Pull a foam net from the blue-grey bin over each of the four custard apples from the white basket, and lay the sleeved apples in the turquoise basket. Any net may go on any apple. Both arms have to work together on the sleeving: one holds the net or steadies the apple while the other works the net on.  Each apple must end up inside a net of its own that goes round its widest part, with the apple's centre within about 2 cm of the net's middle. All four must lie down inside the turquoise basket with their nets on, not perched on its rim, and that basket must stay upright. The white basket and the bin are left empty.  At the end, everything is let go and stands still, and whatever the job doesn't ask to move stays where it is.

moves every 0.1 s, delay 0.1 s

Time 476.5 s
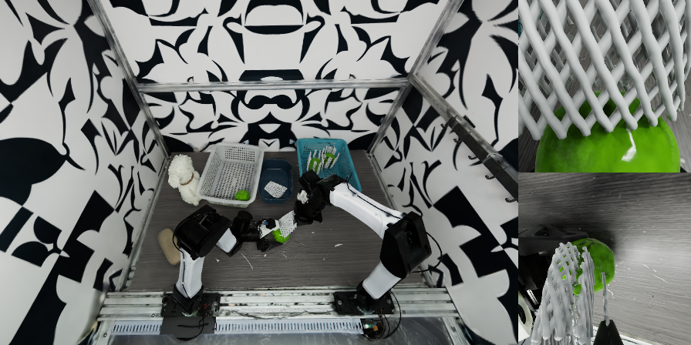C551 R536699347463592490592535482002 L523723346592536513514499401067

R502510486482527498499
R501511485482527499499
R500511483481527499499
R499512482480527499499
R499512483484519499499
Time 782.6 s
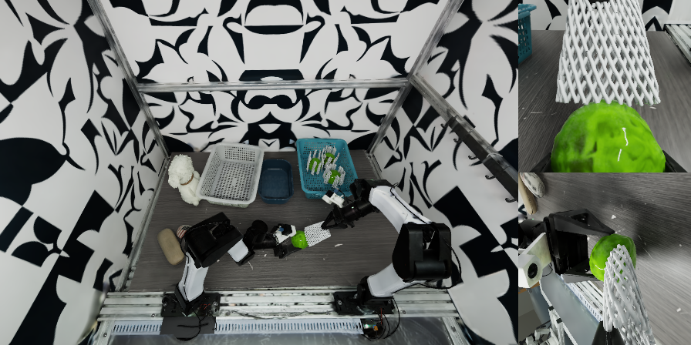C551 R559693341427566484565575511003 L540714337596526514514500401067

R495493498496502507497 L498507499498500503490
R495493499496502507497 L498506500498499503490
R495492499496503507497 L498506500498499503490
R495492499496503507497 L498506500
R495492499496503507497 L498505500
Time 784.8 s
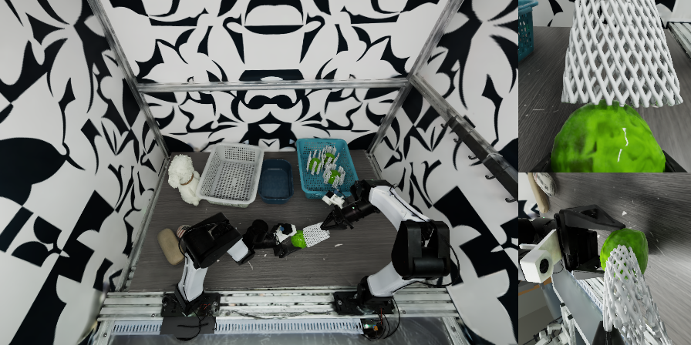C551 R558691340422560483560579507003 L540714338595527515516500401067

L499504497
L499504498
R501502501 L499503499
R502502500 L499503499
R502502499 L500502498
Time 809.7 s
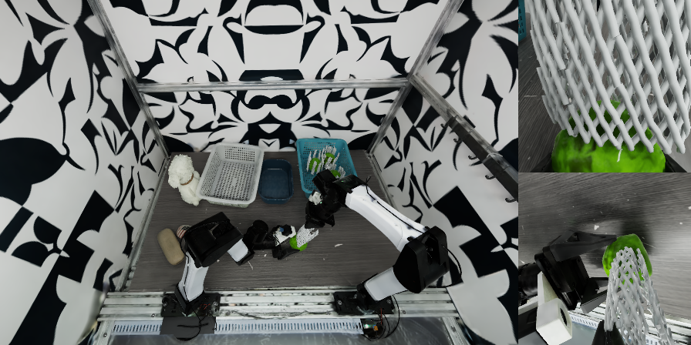C551 R544691341458590490590539481003 L539718337594531513515497401067

R490500502498502505497 L501493502503500497490
R490500502498502505497 L501493502503500497490
R490500502498502505497 L501493502503500498490
R490500502498502505497 L501493502503500497490
R490500502498502505497 L501493502503500497490
R490500502498502505497 L501493502502500497490
R495496501498501505497 L501493502502499497490
R499492500499500505497 L501493502502499497490
R504488499499499505497 L501493502502500498490
R507484498500497504497 L501494501502500498490
R513480497502495504497 L501496501
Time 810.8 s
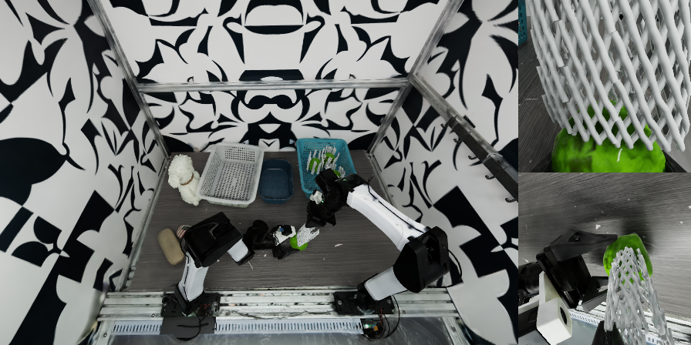C551 R545689342455589488589543482003 L539716337595528513514499401067

R519477496503494503497
R530482495504492503497 L499502500
R539486496506491504497 L498507500498499503490
R545492496508489504497 L496514500495499512490
R550497495509488502497 L493520499493498521490
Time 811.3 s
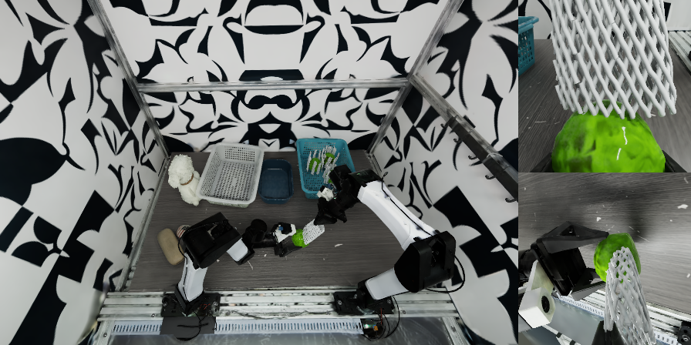C551 R554684342448585488586551488003 L541709338597521514514504401067

R538500493507489499497 L491526497491498523490
R537502492508488499497 L487535496489497529490
R538500492510487501497 L483550494486496536490
R532499493509490501497 L480566492483496537490
R520496494507493500497 L478570489482496533490
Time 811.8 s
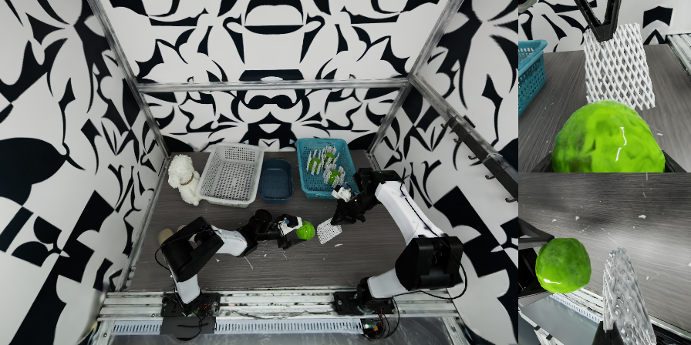C551 R571686342447585491585553502003 L543698341594531515513510401067

R506495493504494500497 L476571489483496528490
R516495493505494500497 L476567488483496531490
R526496494506494500497 L476560489484496534490
R530497494507494501497 L477554490485496534490
R520498493505494500497 L474552489485496538490
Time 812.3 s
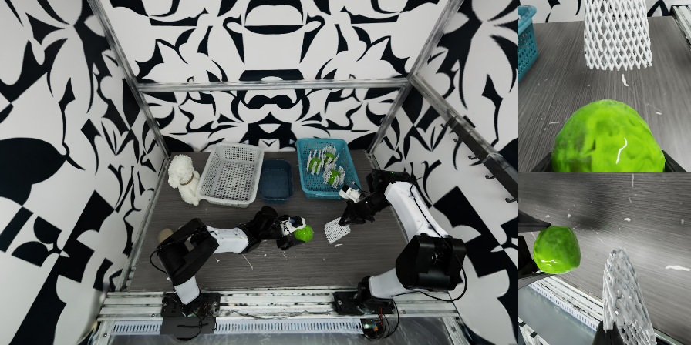C551 R578686342446584494583554511003 L543702341588545515513508401067

R509498493502495500497 L469557486484496543490
R503498493500497499497 L465561484483496547490
R502497494 L463562482483496541490
R502497494 L461564481484496535490
R502497494 L461566480484497530490
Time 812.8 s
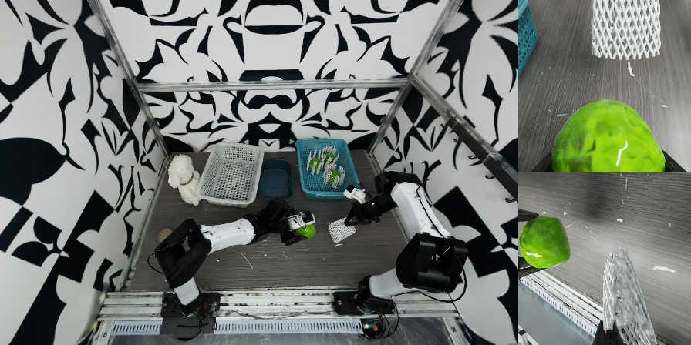C551 R579686342446584493583554516003 L543702342576563516514508401067

R501497495 L464561481486497526490
R501497497 L466555482486497531490
R501497499 L465553483485497538490
R500497500 L466549483485497543490
R500497501 L463546483485497545490
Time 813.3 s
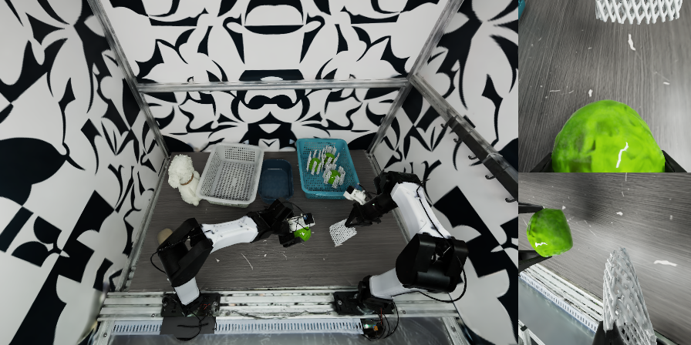C551 R580686340447584491583554515003 L542705342566574515514508401067

R500497501 L456549480484497547490
R500498501 L450551478483497549490
R500498501 L449550477484498543490
L448547476484498543490
L448546476485498543490
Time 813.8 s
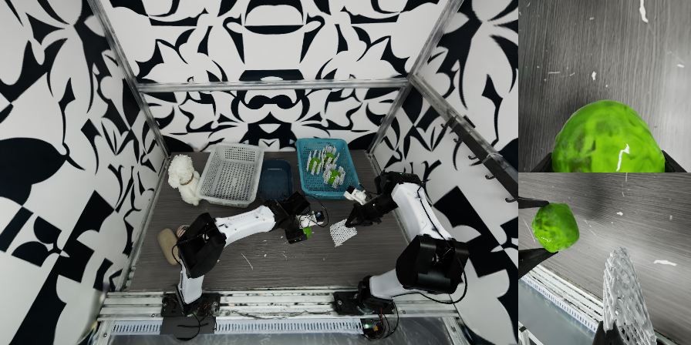C551 R580686340447585492583553515003 L541708343542590512515507401067

L452544477485498543490
L451542476486498540490
L450541475487498534490
L451539476488498529490
L455537478489498525490
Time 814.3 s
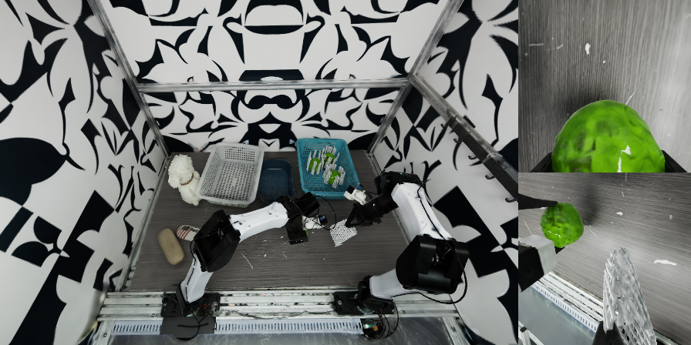C551 R580686340447585492583553515003 L539712343524597510514506401067

L458536478489498523490
L459535478488499523490
L460534478488499522490
L460534478488499522490
L460532478489498522490
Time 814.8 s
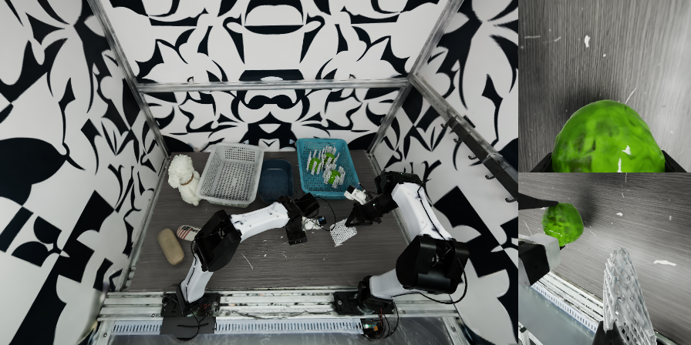C551 R580686340447585493583553515003 L538714343522597509514507401067

L460532478489498522490
L461528478489499521490
L465520479490499518490
L471511482492499514490
L475507484493499512490
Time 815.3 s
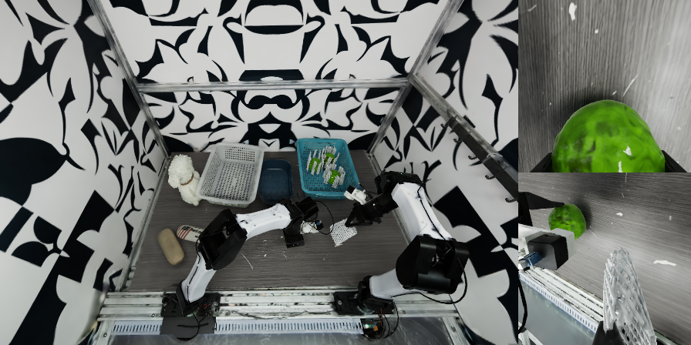C551 R580686340447585493583553515003 L535719342514599506515504401067

L475507484493500511490
L476507484493500511490
L476507484493501511490
L476507484493501511490
L477507485493501510490
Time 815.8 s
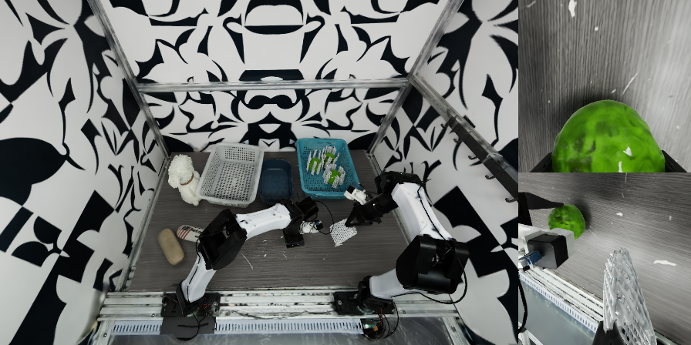C551 R580686340447585493583553515003 L534719341513599505515503401067

L478507486494501510490
L481506487494501509490
L482506488495501508490
L483506489495500508490
L485506490496500507490
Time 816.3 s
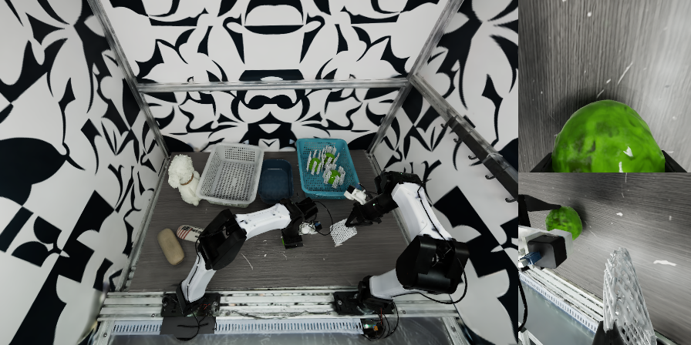C551 R580686340447585493583553515003 L532719340511599504515502401067

L485506490496501507490
L485506490496501507490
L485506490496501507490
L485506490496501507490
L485506490496501507490
L485506491496501507490
L485506491496501507490
L485506491496501507490
L486506491496501507490
L486506491496501507490
L486506491496501507490
L488505493497500505490
L491504494498500504490
L494503496498500503490
L496502497499500502490
L499501498500500501490
L499501499
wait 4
L499501499500500500526
L499501499500500500526
L500500500500500499517
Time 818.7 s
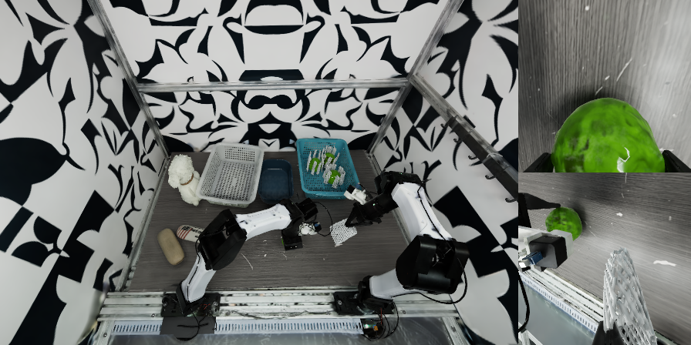C551 R580686340447585493583553515003 L530721339507600503515502401090

L506495504501500497500
L508493505502500496500
L508493505502500496500
L507493505502500496500
L507494504502500497500
L508493504502500492500
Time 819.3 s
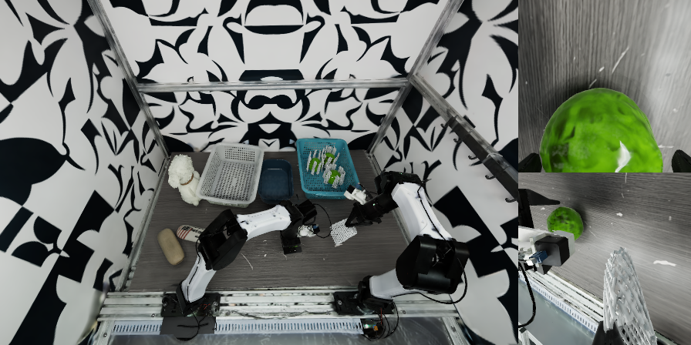C551 R580686340447585493583553515003 L530721339507600503515502401090

L510493503502500487500
L509493502502500482500
L509491499502501480500
L509487502503501475500
L510486505504501471500
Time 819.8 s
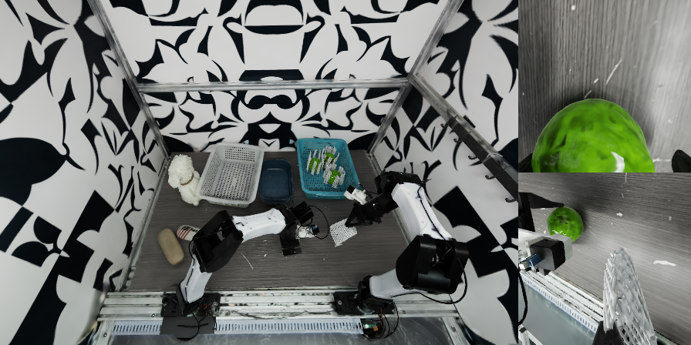C551 R580686340447585493583553515003 L532722338522597505515502401090

L508486505504501469500
L510485506505502468500
L513483506506503466500
L514481506507503466500
L514479506507503465500
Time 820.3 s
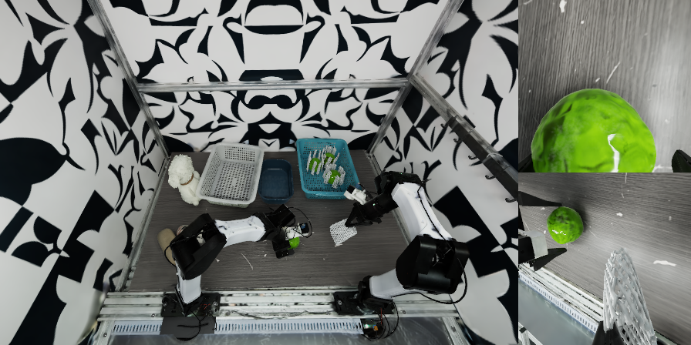C551 R580686340447585493583553515003 L530723337553585508517499401090

L514477506508503465500
L513476506508503464500
L512474506508503464500
L512472506508503463500
L511470506508503463500
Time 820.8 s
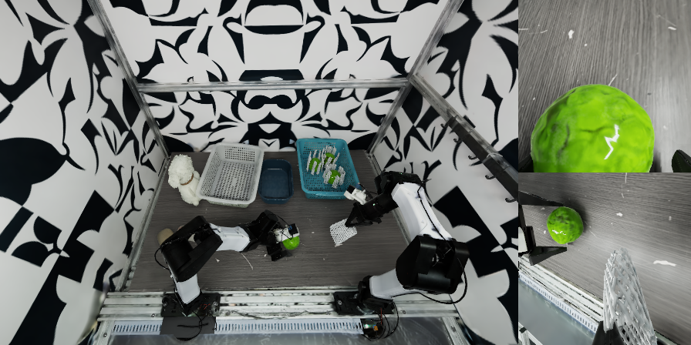C551 R580686340447585493583553515003 L531722338578561512517498401090

L508478504508503467500
L504486502506503473500
L503486501506503479500
L503485501506502484500
L503487501506502488500
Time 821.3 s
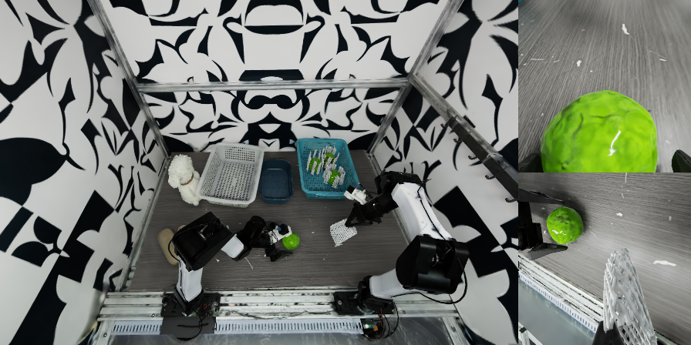C551 R580686340447585493583553515003 L532722339590542513516497401090

L501494500504502492500
L499498498502502495500
L497500498501501497500
L497501498501501497500
L496502498
